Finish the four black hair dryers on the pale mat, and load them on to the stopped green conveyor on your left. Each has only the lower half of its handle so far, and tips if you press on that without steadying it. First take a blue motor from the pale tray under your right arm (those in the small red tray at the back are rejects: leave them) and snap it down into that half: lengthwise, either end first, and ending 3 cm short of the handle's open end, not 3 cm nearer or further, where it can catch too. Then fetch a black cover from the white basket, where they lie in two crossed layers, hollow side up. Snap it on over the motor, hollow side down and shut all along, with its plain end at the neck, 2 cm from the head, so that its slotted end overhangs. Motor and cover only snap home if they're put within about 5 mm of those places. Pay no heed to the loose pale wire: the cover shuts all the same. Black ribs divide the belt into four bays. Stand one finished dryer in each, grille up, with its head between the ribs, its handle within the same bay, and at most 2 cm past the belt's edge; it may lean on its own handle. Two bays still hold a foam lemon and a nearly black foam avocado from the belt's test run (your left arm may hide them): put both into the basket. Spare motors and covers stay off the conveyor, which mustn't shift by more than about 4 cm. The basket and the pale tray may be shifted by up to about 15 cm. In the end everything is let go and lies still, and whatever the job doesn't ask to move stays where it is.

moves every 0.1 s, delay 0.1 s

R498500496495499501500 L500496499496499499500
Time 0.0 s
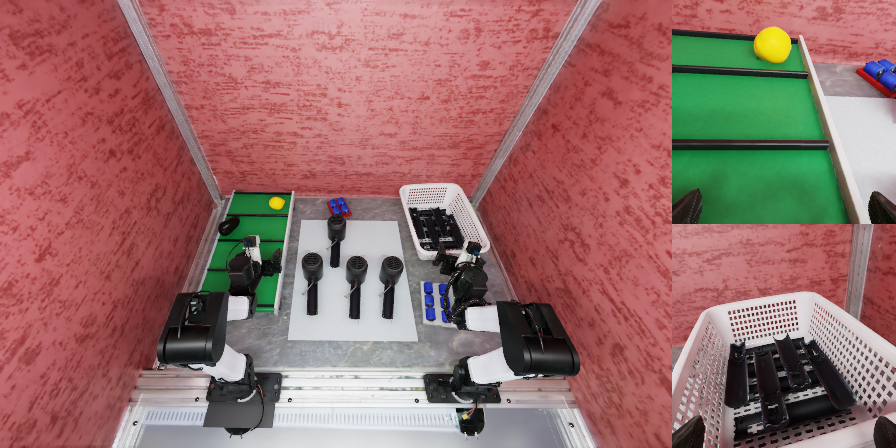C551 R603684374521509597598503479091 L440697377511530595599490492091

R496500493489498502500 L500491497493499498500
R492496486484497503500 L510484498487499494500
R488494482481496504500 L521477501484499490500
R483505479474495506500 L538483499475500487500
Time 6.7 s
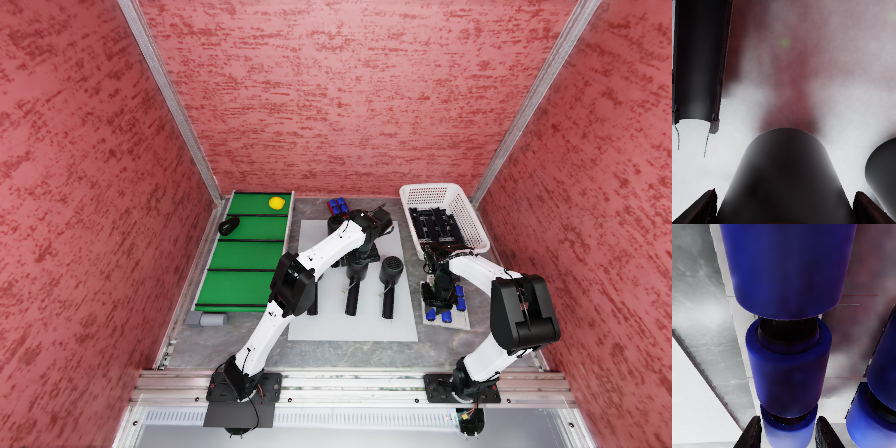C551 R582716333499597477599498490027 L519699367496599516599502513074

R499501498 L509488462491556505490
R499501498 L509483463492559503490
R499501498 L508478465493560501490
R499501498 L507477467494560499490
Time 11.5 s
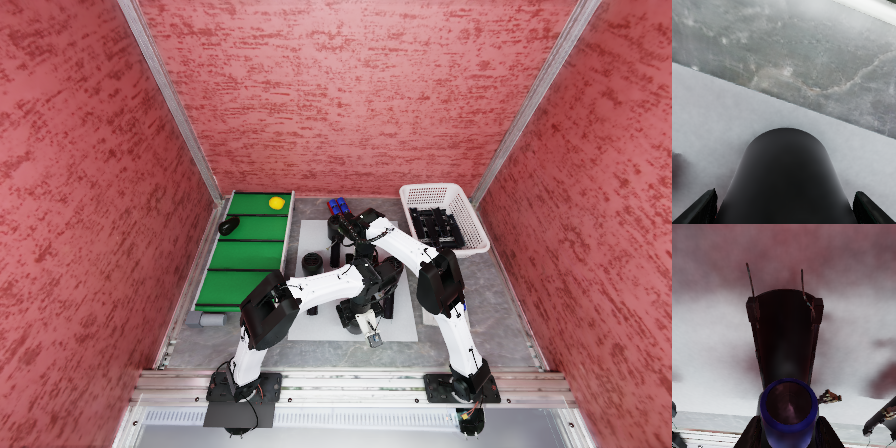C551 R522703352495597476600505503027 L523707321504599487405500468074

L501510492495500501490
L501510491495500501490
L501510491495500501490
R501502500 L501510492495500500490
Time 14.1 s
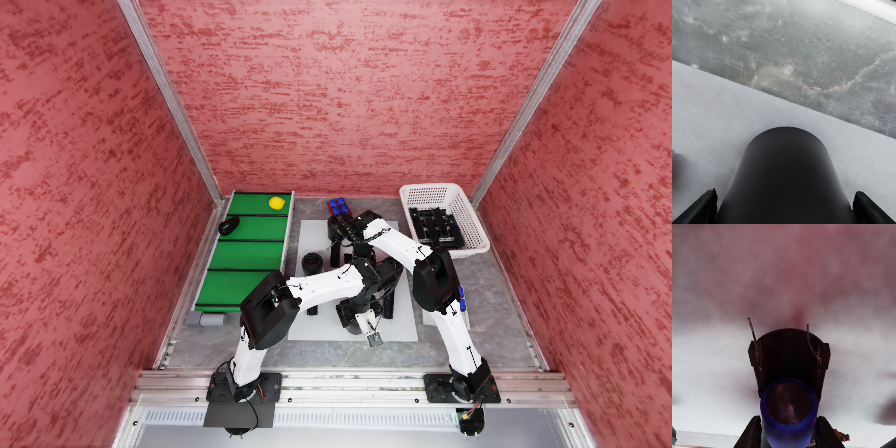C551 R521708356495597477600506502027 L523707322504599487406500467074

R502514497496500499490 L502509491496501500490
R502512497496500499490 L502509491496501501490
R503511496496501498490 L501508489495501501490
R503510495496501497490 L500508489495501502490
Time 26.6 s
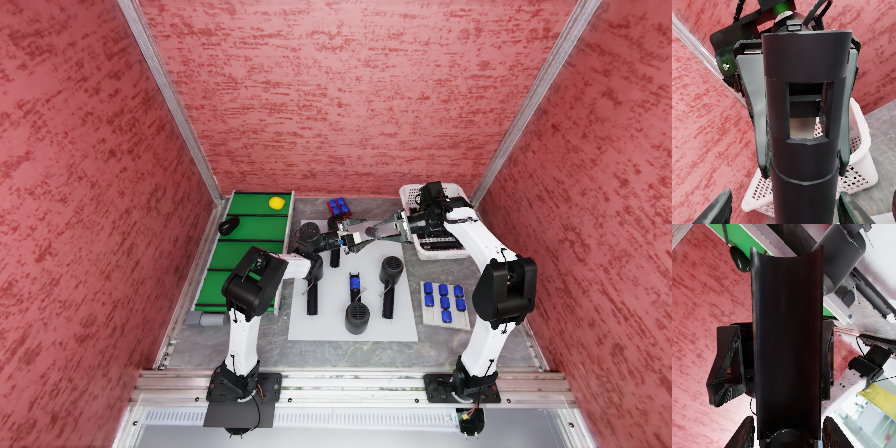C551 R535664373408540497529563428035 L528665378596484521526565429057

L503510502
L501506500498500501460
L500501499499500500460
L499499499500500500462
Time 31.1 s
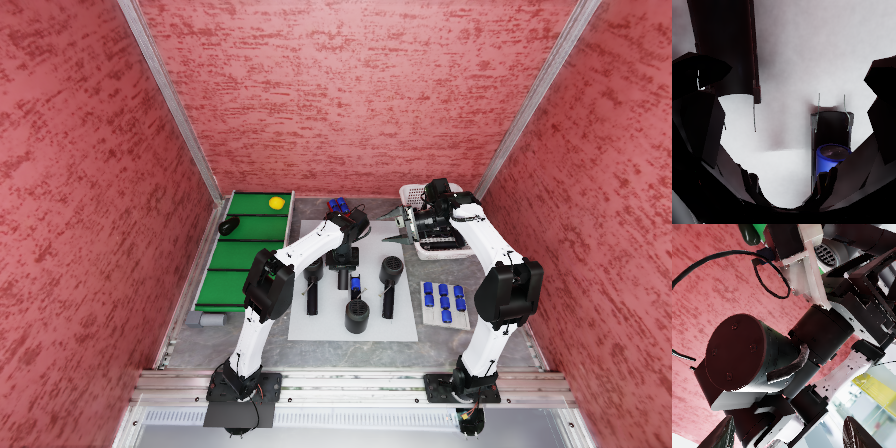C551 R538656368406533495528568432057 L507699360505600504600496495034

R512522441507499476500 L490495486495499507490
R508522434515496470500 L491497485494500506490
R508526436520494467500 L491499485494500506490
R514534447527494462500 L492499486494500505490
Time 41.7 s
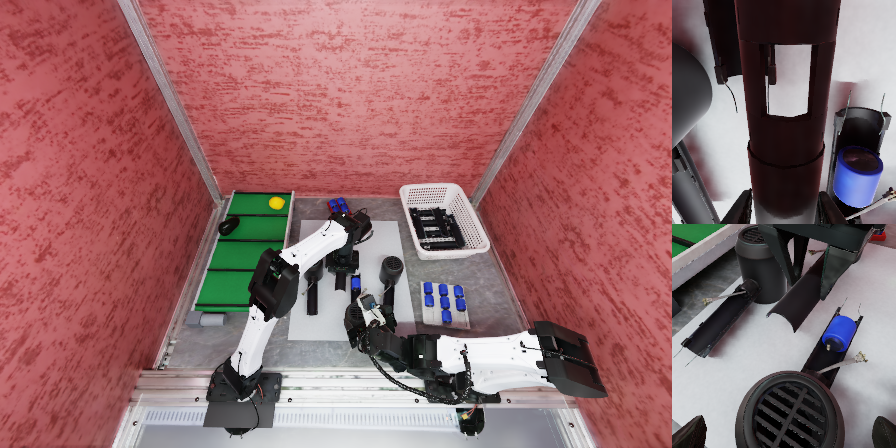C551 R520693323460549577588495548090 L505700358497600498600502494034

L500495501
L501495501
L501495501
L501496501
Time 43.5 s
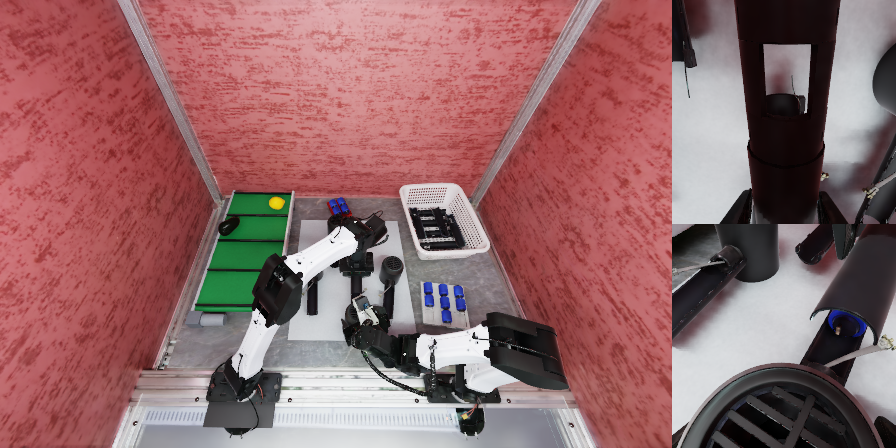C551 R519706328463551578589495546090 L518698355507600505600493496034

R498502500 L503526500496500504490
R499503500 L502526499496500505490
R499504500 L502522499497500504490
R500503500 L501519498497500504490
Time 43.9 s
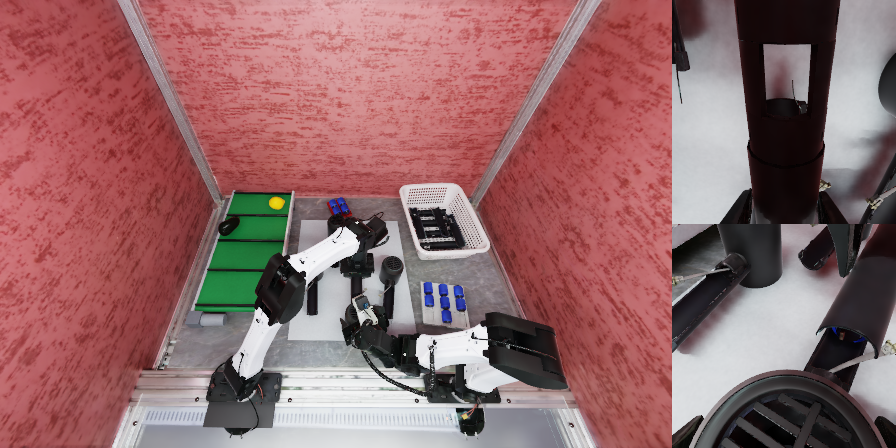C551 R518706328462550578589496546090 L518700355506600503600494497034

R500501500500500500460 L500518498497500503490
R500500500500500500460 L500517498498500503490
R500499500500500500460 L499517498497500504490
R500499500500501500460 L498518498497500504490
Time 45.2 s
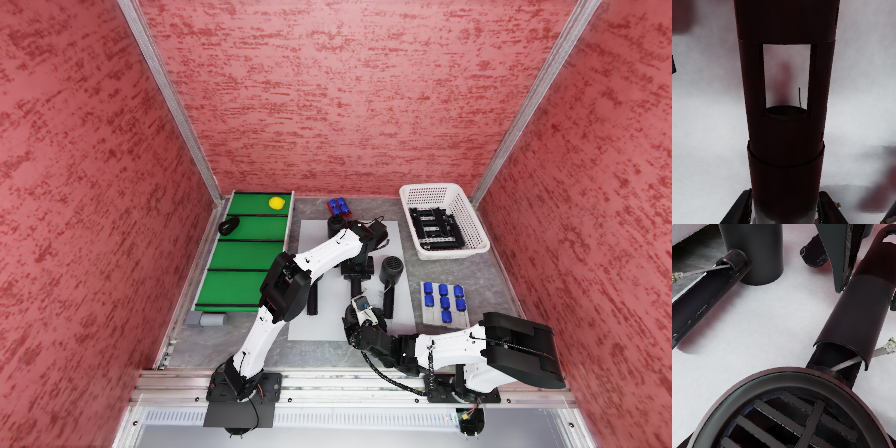C551 R518707328462550577588496546073 L518704355503600501600497497034

hold
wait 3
L500500498500501501490
L501500497501502501490
L501500497
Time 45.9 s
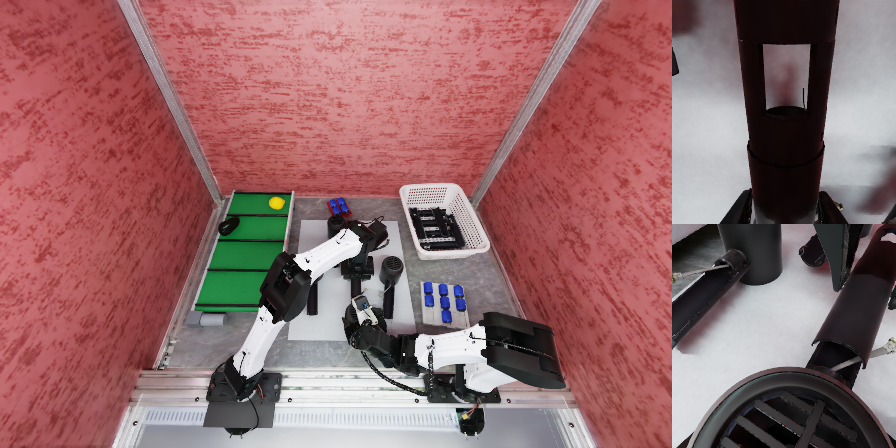C551 R518707328462551578589496546073 L518705355502600501600498497034

L501500497
L502498499
L502498500
L502500500500501500490
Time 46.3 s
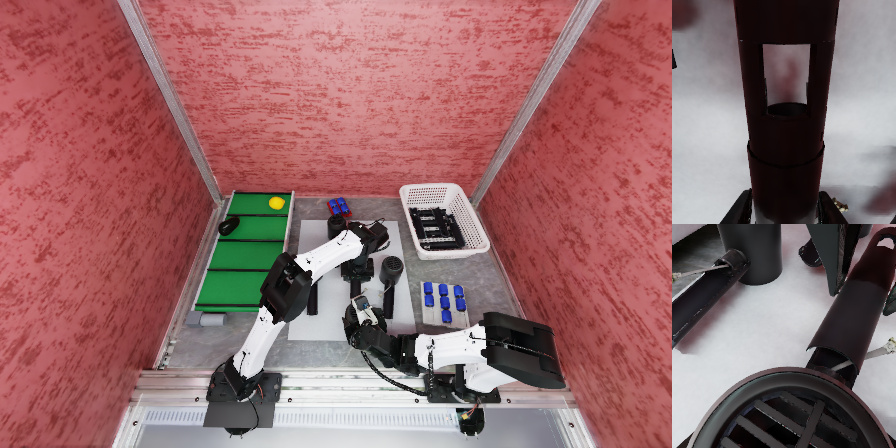C551 R518707328462551578589496546073 L518705354500600501600500496034

L502503500
L501507500499501501490
L500511500498500502490
L500515499497500502490
L500517499497500503490
L499515499497500503490
L498514499497500503490
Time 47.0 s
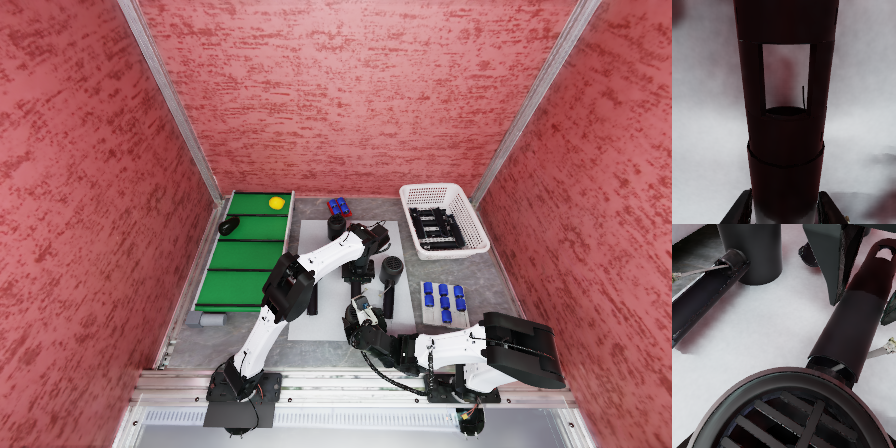C551 R518707328462551578589496546073 L518708354500600499600500496034

L497511499497500503490
L497511499497500503490
L497510499497500503490
L497510499497500503490
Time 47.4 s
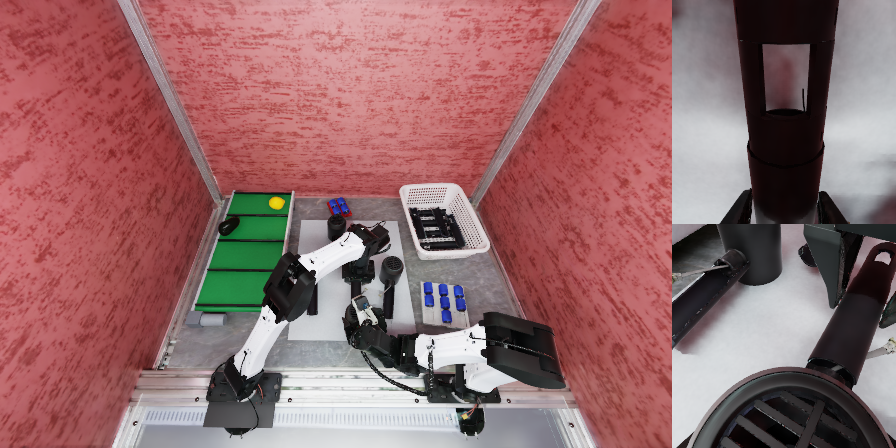C551 R518707328462551578589496546073 L518708354499600499600501496034

L497510499498500502490
L497510499498500502490
L497509499498500502490
L497509499498500502490
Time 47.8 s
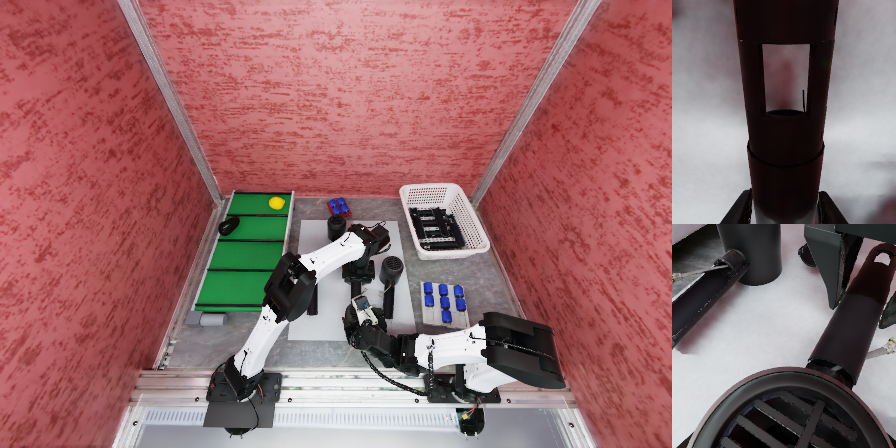C551 R518707328462550578589496546073 L518709354499600499600501496034

L497508499
L497506498
L498506498
L498506498
L498505498
L497505498
L497505498
L497505498
L498505498
L498505498
L498505498
L497505498
L498502499499500501525
L498498499500500500525
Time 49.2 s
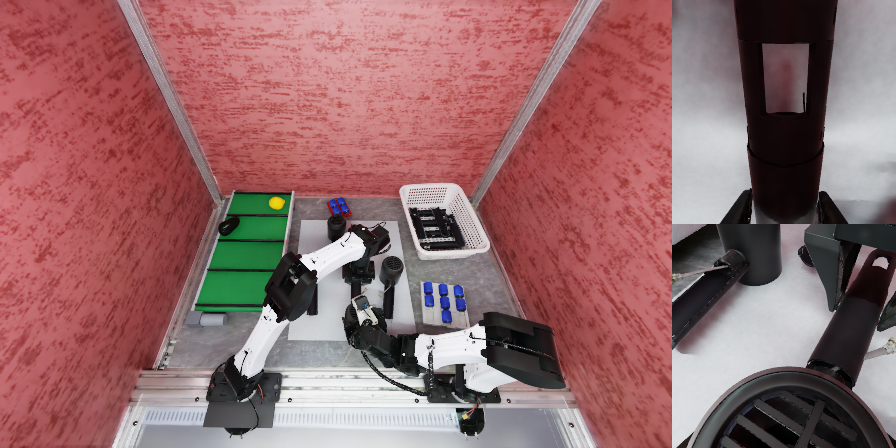C551 R518707328462550578589496546073 L518709354499600499600501496035

L499498499500500500522
L501490501
L504483504503500496500
L504482504504500496500
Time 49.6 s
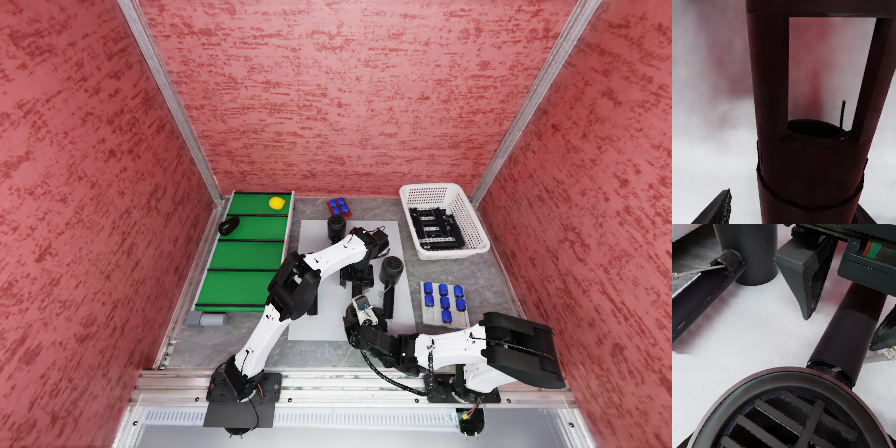C551 R518707328463550578589495545073 L517714352495600495600505496058

L504482504504500496500
L504483504504500496500
L504483504504500496500
L504483504503500496500
L504486503503500497500
L503491503
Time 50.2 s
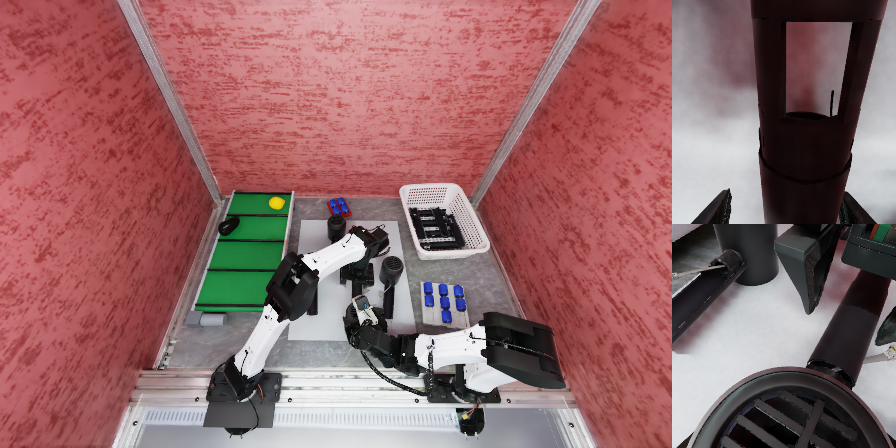C551 R518707328463550578589495545073 L517710353497600497600503496058

L502497502
hold
hold
hold
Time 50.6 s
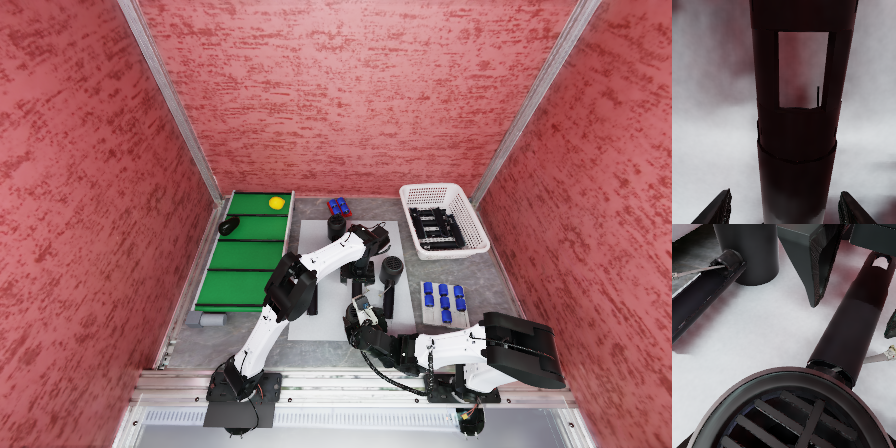C551 R518707328463550578589495545073 L518709353498600498600502496058

R499496500500499501518 L503501500500500496500
R500491500500499501518 L505503500500500491500
R502494499499499499516 L506503497500500487500
R505500498499499497500 L506503495499500485500
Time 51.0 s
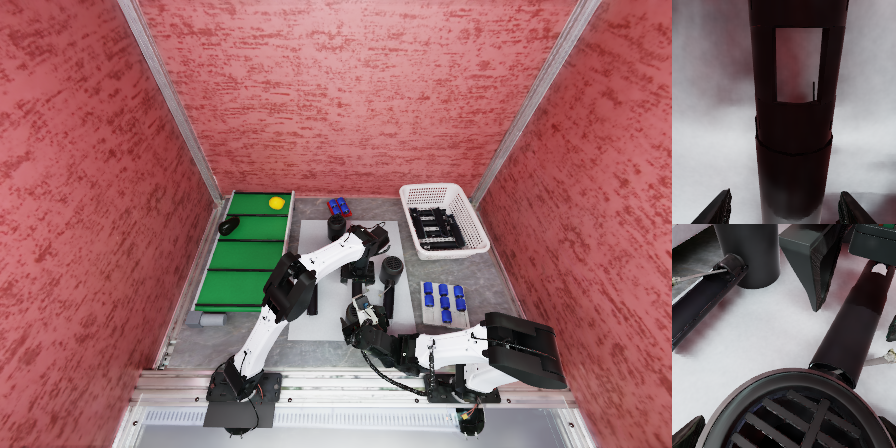C551 R518705328462549579589496545089 L518710353501600498600499495058

R506495495498500495500 L508501495499500482500
R507485492498501495500 L511502495500500481500
R509471489499501496500 L511503494500501480500
R512463486499500495500 L513502495500501479500
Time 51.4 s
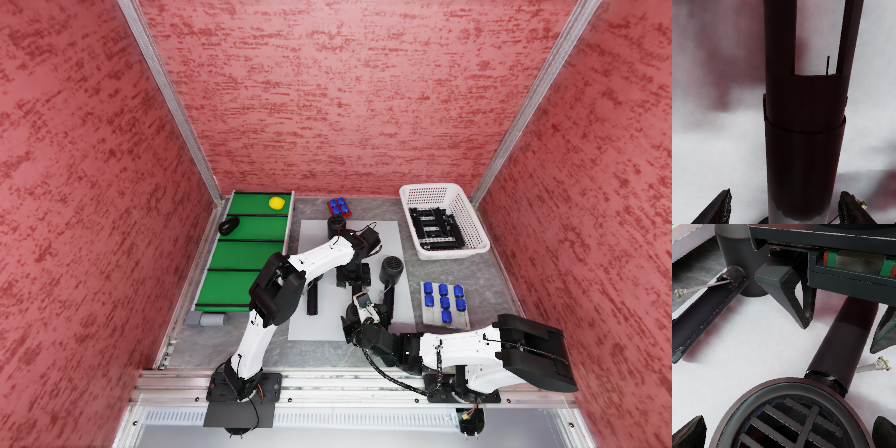C551 R518698327462548579589498545090 L517710350515599498599485496058

R521465486497500490500 L514502495500501478500
R528467488495500485500 L514501495500501478500
R545468498492502480500 L513501494500501478500
R560470506489503476500 L512500493499501478500
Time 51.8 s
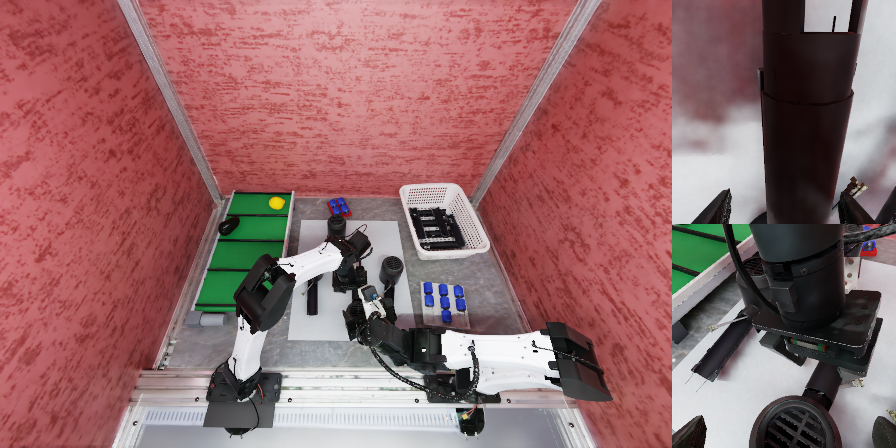C551 R520682325461548579589498545090 L517711347529596497596471497058

R578487512484507472500 L509501493499500480500
R588505511479508469500 L508501494499500483500
R591531501471508467500 L508500496499500487500
R589544493464508468500 L509499499499500490500
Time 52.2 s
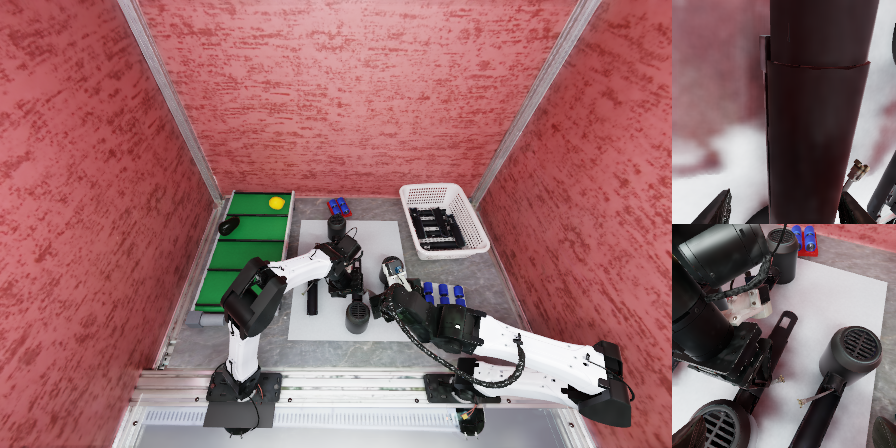C551 R544671335484562576594486531090 L516713345543590496590457498058

R585551483458510474460 L508499500500500493500
R579552477454511480460 L506500499499500495500
R571552469450513489473 L504501498499500496500
R563549464448515497494 L504502498499500496500
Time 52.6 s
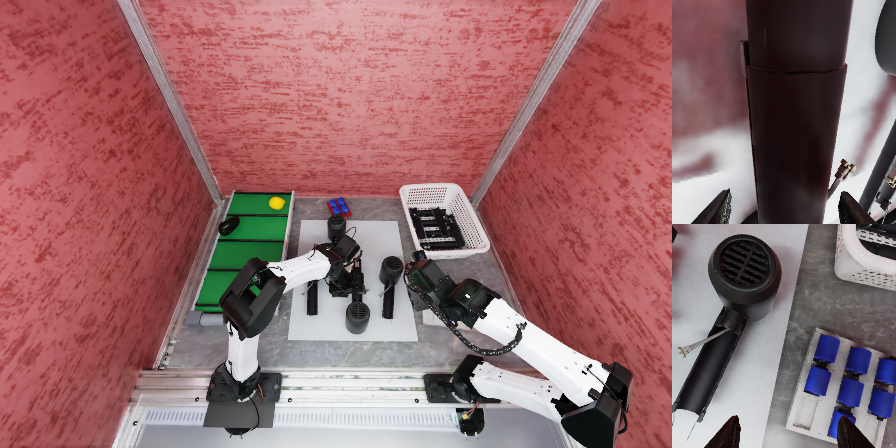C551 R572685337514587548595475517048 L518712345546589497589454498058

R551542465450518507500 L502502497498500497460
R542536467452520515500 L501501497498500499460
R530526475460519519500 L499491498498500500461
R521519481467518520500 L499482497498500501465
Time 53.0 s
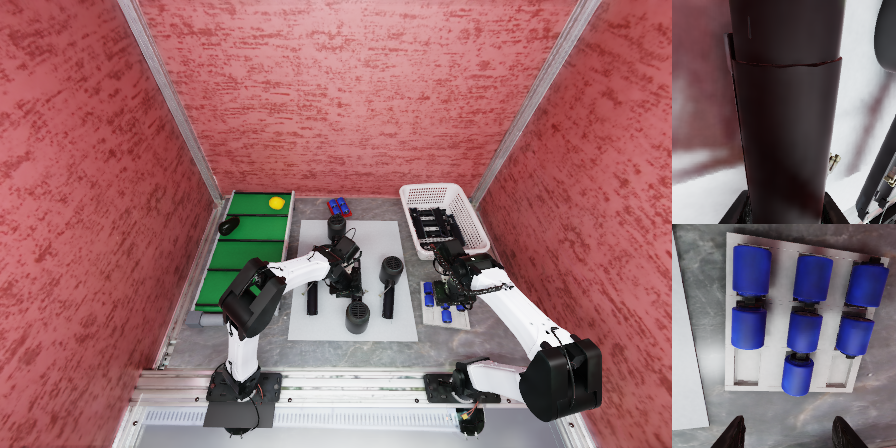C551 R593699334514599503599486496046 L518713345547588496588453498035

R505509483478509516500 L496466498497499501465
R494502482486503512500 L495451500498497501465
R488498480490499509500 L488430507501494500490
R489497481491499507500 L478419509502491500490
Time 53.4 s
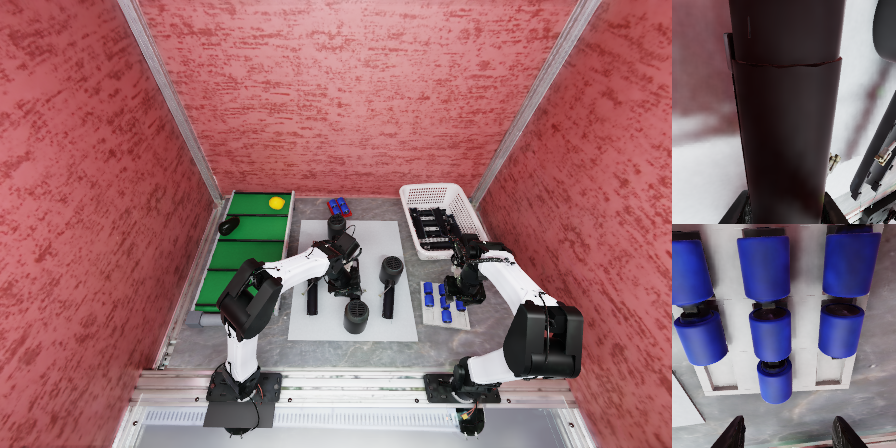C551 R597702335506599491599493488046 L516706344545589494589455501035

R491497482492499506500 L463420508501486501490
R491497482492499505500 L453426505500483502490
R493497484492500504500 L443437501498479502490
R495498487494500503500 L438444499497477502490
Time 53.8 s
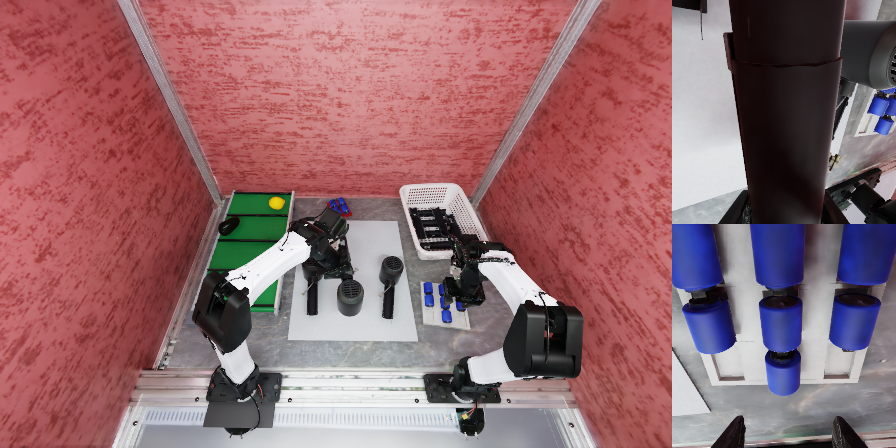C551 R596702333502599488599497489046 L506682348547588504587453511035

R498499491496500501500 L432455497497473502490
R499500494 L429463495497471503490
R500500497 L426471494498468502490
L424478494498465501490
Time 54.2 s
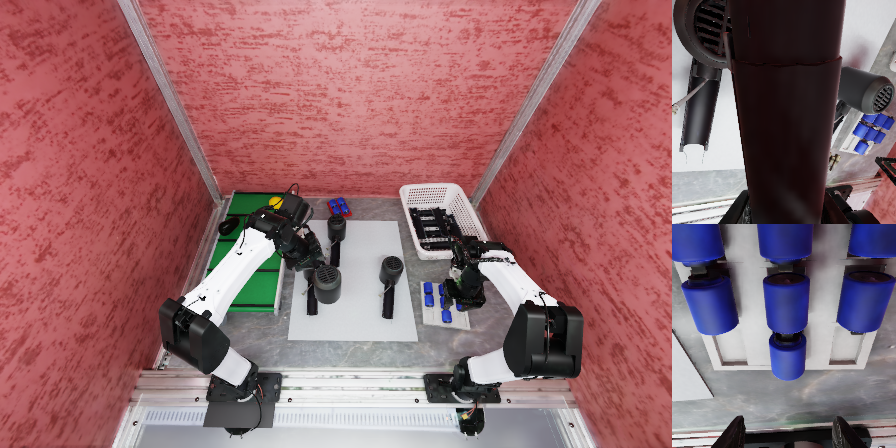C551 R595702330500599484599498489046 L482666348542588520579453540035

L422489495499462501490
L422497497500459500490
L423507498502458500490
L424513500503457500490
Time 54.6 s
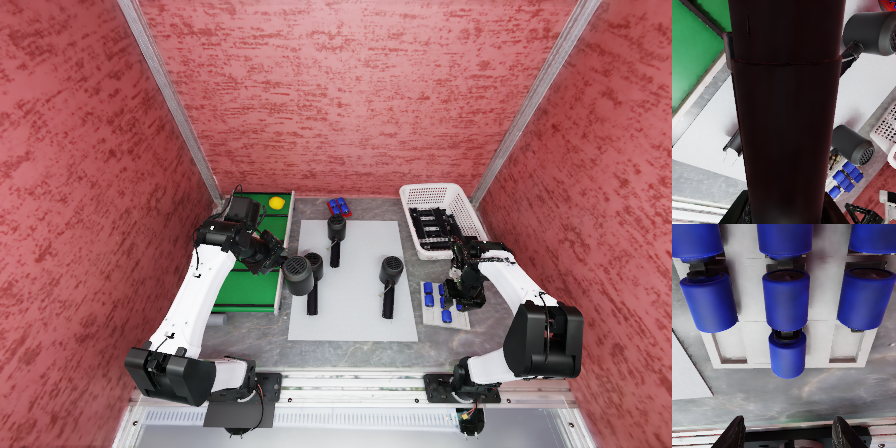C551 R595702330500599484599498489046 L459663345532588534559453566035

L427522505505458500490
L428526511506459500490
L434538516505464500490
L439546519504469501490
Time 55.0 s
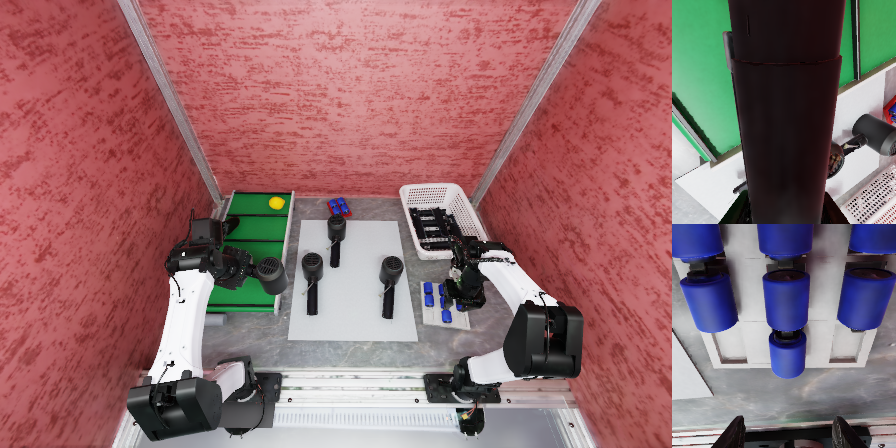C551 R595702330500599484599498489046 L434675341511589544519454587035

L458543519504479501490
R500501500 L473535517504487501490
L485516518506494502490
L491502517506497502490
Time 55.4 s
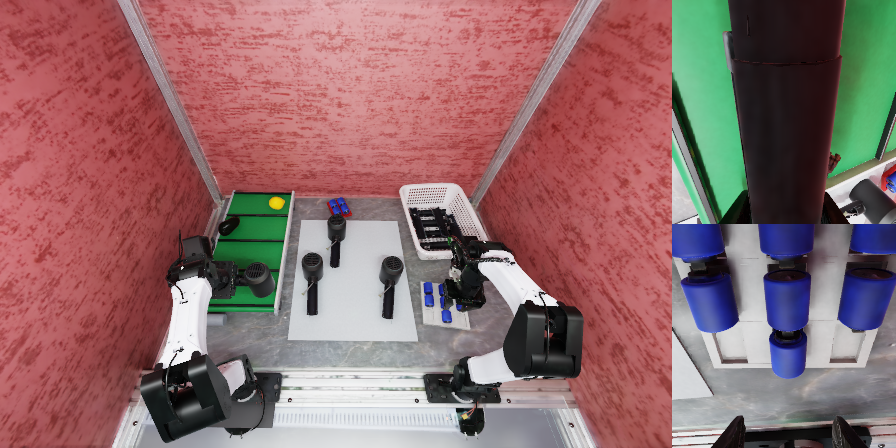C551 R595702330500599484599498489046 L425688342504590543503457590035

L493495515506498502490
L494495512504499502490
L494496510503499502490
L495497508
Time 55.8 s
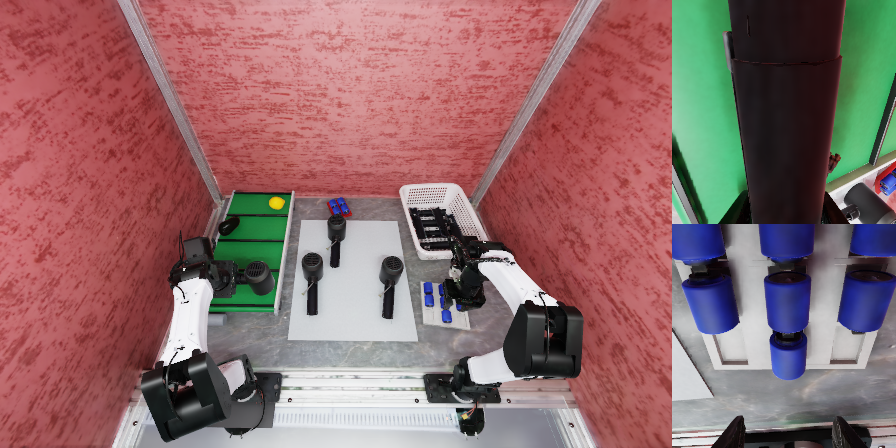C551 R595702330500599484599498490046 L425689344503589546502454589035

L495497507
L496497506
L498497504
L499497503
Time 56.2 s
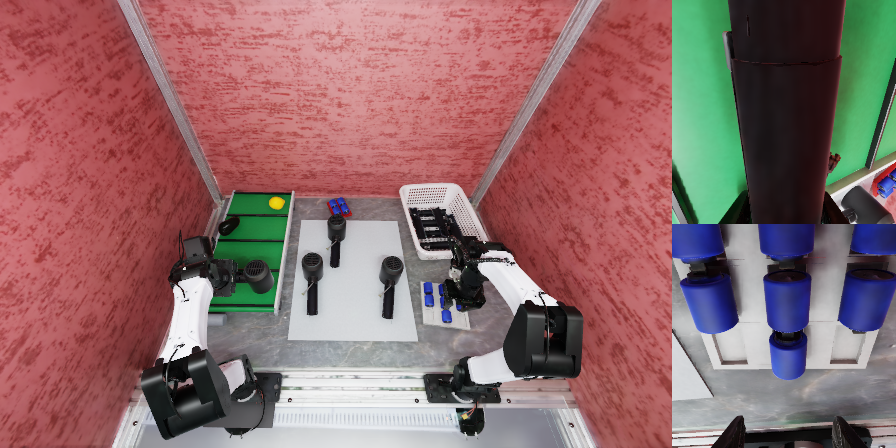C551 R595702330500599484599498489046 L424689345502588547502453588035

L499496502
L500497502
L500497502
L500498501
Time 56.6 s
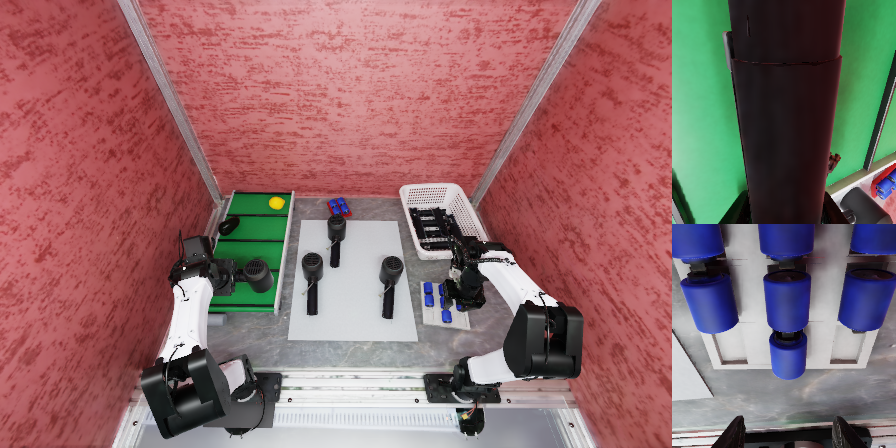C551 R595702330500599484599498489046 L424689345501588548502452588035

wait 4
L501506502
L502513504501500502490
L502521503
L503529499499499501490
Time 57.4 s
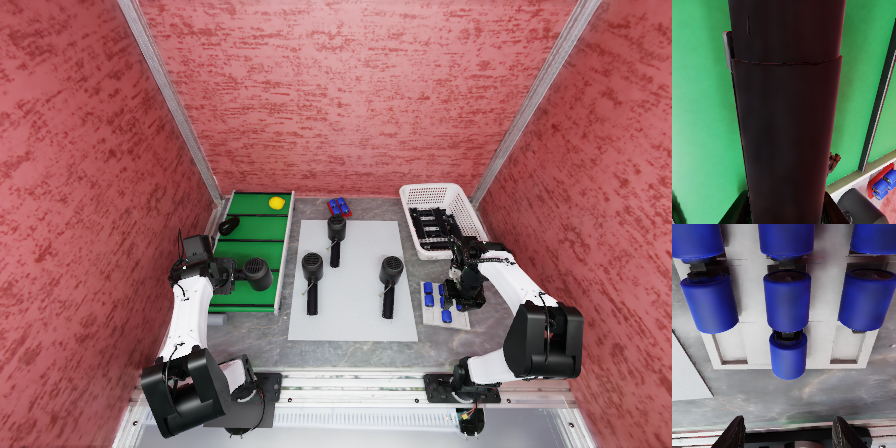C551 R595702330500599484599498489046 L423690347500587550502450587035

L503530495
L503526495497500499490
L502517497
L501512497498499500490
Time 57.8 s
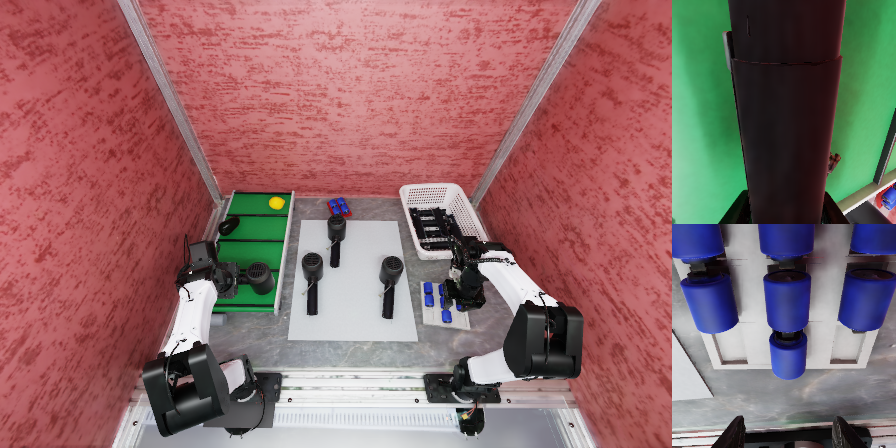C551 R595702330500599484599498489046 L423696346500588548502452588035

L506508496499500500490
L510507495
L510502495
L507497495500501499490
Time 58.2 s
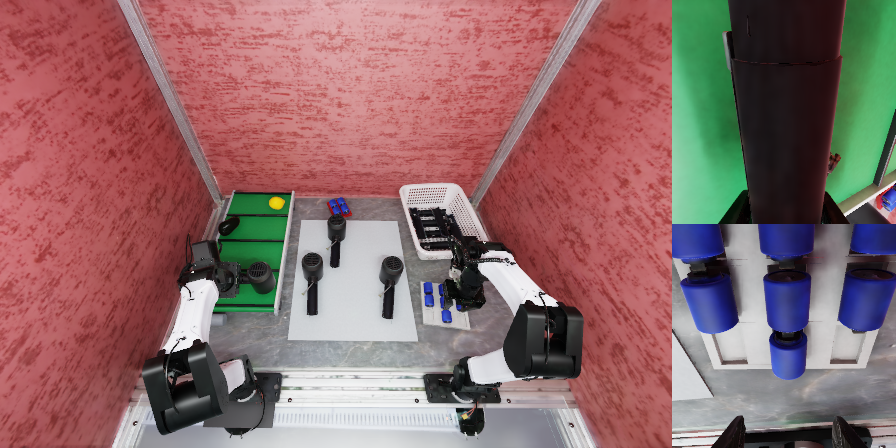C551 R595702330500599484599498489046 L425696347500587549502451587035

L502497492499501499526
L499497490497501499526
L499490486497502499524
L500487479495503499500
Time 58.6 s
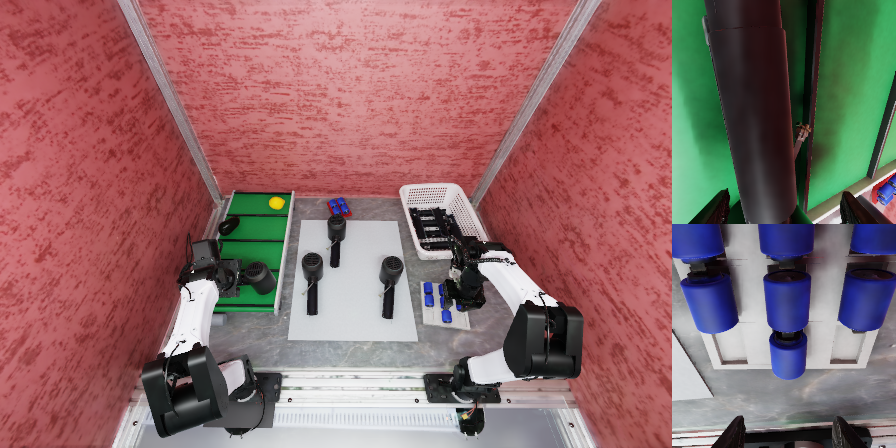C551 R595702330500599484599498489046 L424692348500586551502449586060

L501480472494506500500
L502474470493509502500
L509476480491522506500
L517482490488534509500
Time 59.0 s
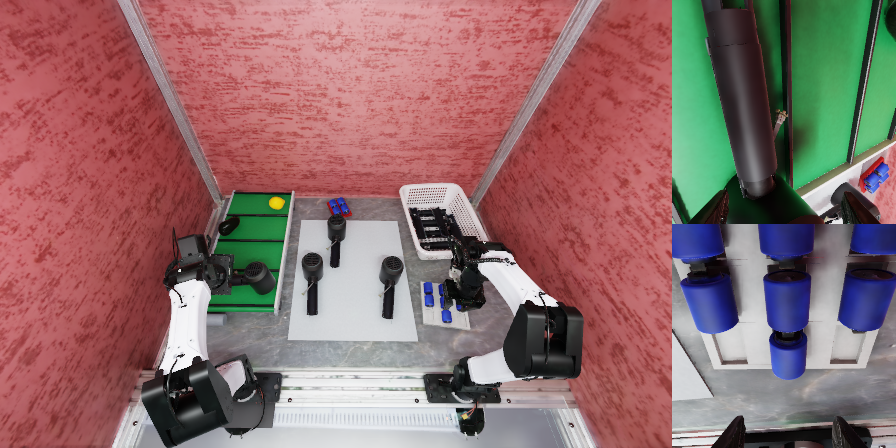C551 R595702330500599484599498489046 L422682346499585553506447585061

L524492498486544512500
L527499501485550514500
L529503500486553515500
L528503500488554515500
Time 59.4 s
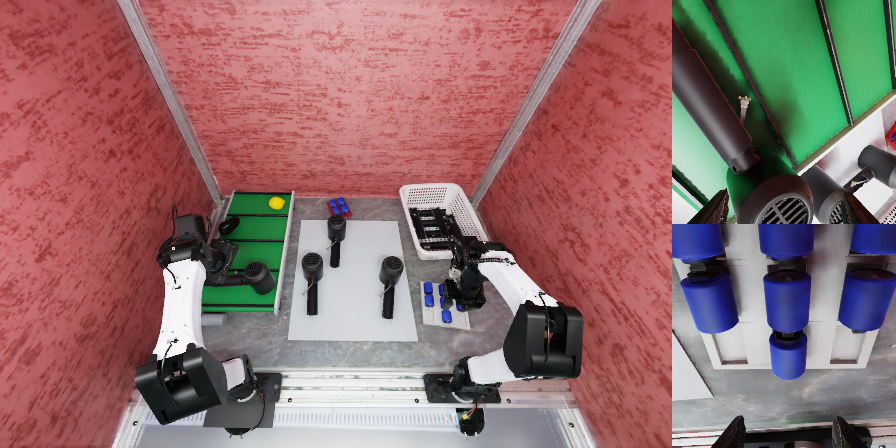C551 R595702330500599484599498489046 L425673351506588548545455577061

L528505500490555514530
L529507500491555514530
L530509500492556513516
L530510500492556512500
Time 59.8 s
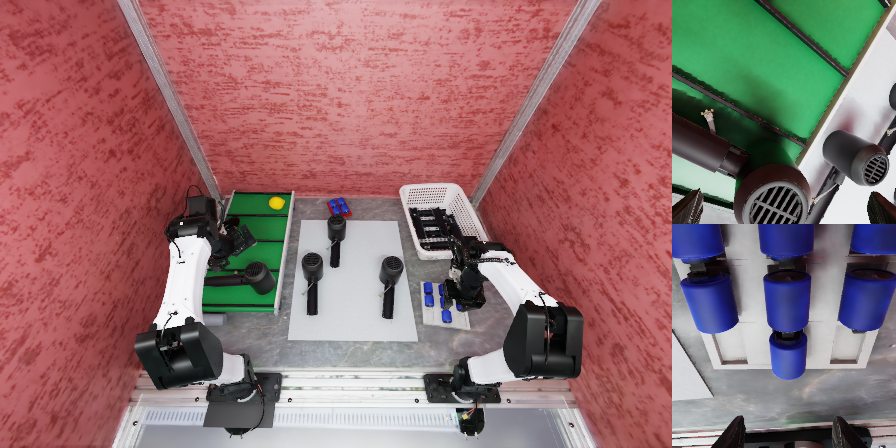C551 R595702330500599484599498489046 L432669358515591538587469539090

L530511500493556511500
L530513499494557511500
L532515497494557509500
L532516496495557509500
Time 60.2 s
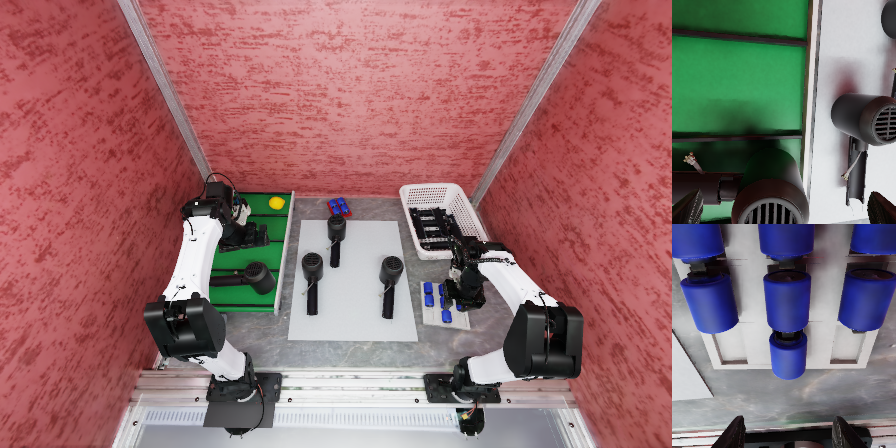C551 R595702330500599484599498489046 L440669366521594528598481489090

L532517495495557507500
L533518494496558506500
L534519493496558505500
L534521492496558504500
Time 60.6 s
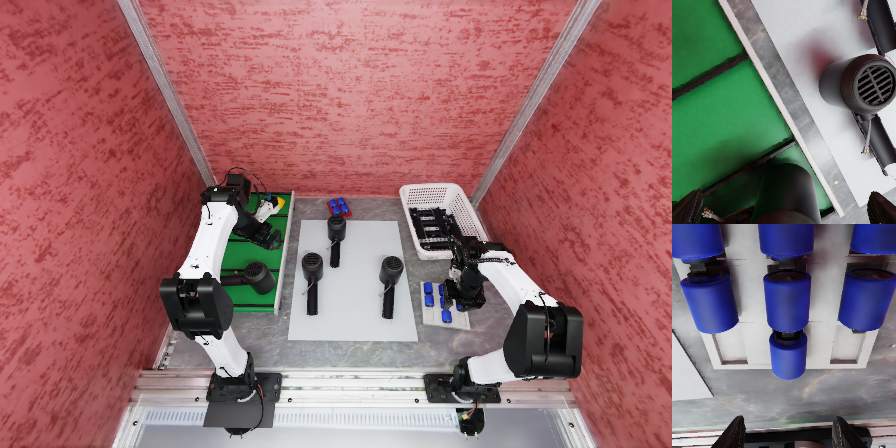C551 R595702330500599484599498489046 L449671371525595519583489445090

L535522491496558503500
L535524489496558502500
L535525487496558500500
L535526485496558499500
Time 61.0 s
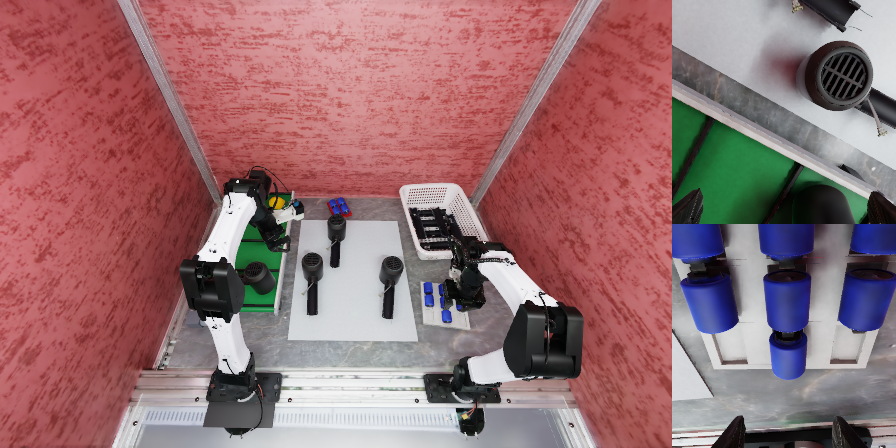C551 R595702330500599484599498489046 L461675376527596507536497407090

L535527484496558498500
L536529482496558497500
L536530479496556496500
L536532478495555496500
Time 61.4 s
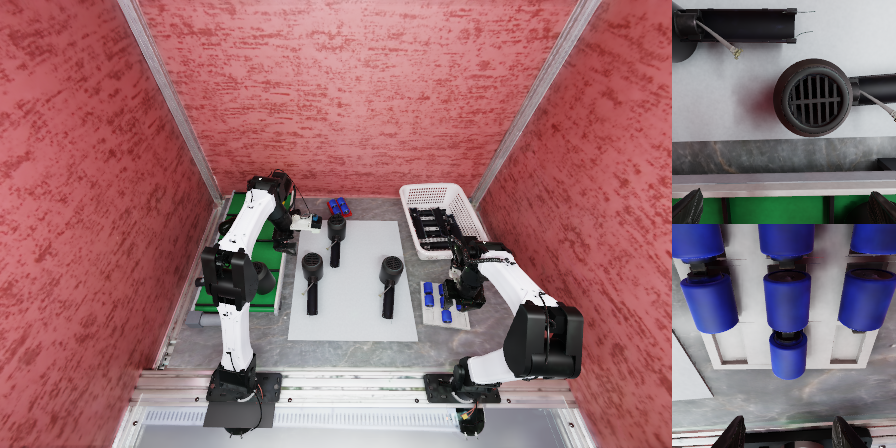C551 R595702330500599484599498489046 L474682378528596496482501402090

L531530477494548496500
L526528477493541496500
L514521476491527497500
L506514477490516498500
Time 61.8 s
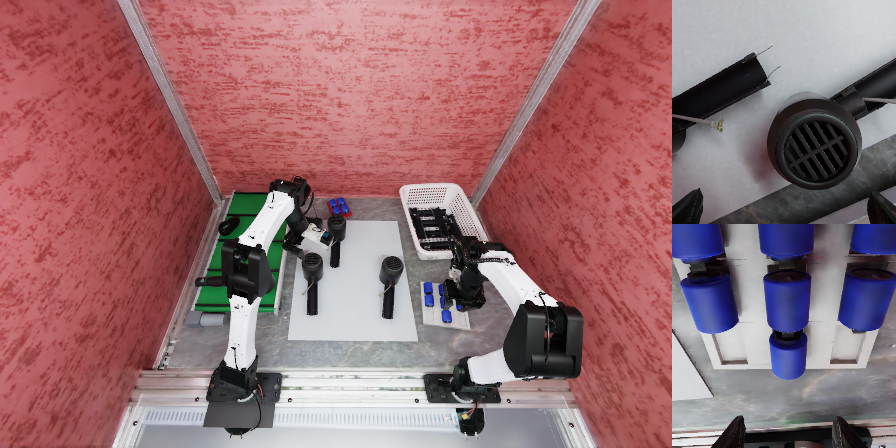C551 R595702330500599484599498489046 L484689377527596488444505417090

L501509478490509499500
L500507479489505500500
L500508479489504500500
L500508479488503500500
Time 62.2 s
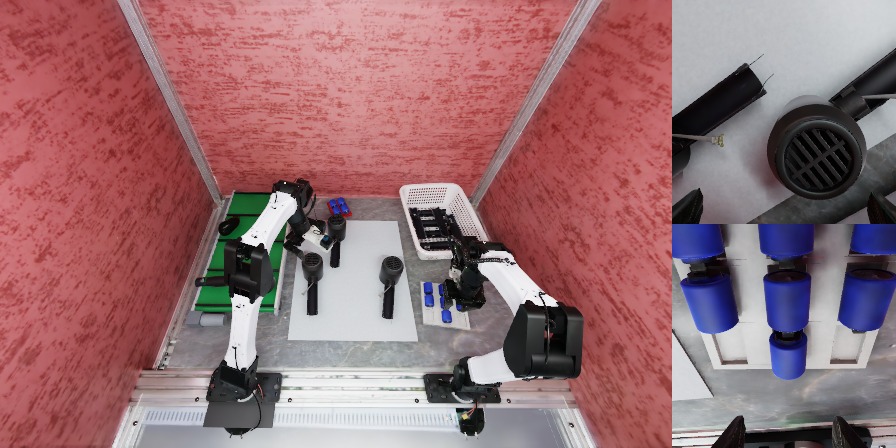C551 R595702330500599484599498489045 L484689377527595487439506421090

L500508480489502501500
L500507484491501501500
L500504488494501501500
L500502492496500501500
